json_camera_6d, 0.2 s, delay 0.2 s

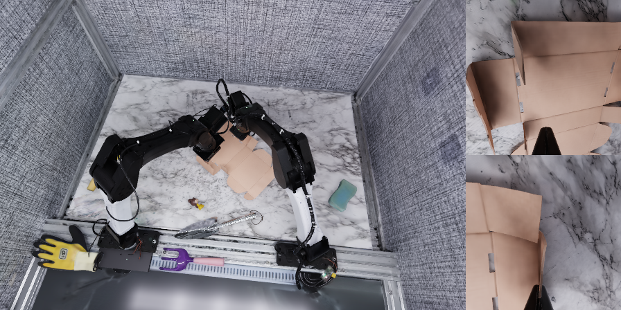R 43 -104 1046, 1 10 100, 66 -75 7, 1. L -70 -15 953, 19 25 95, 67 -74 6, 0. Camera 915, 2 -46 -89
{"right": {"position": [0.043, -0.104, 1.046], "rotation": [-0.749, -0.659, 0.069, 0.662, -0.746, 0.066], "gripper": 0.001}, "left": {"position": [-0.070, -0.015, 0.953], "rotation": [-0.721, -0.623, 0.303, 0.667, -0.742, 0.063], "gripper": 0.000}}

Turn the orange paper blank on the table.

{"right": {"position": [0.043, -0.104, 1.046], "rotation": [-0.749, -0.659, 0.070, 0.663, -0.746, 0.067], "gripper": 0.000}, "left": {"position": [-0.071, -0.027, 0.951], "rotation": [-0.709, -0.629, 0.319, 0.665, -0.747, 0.004], "gripper": 0.000}}
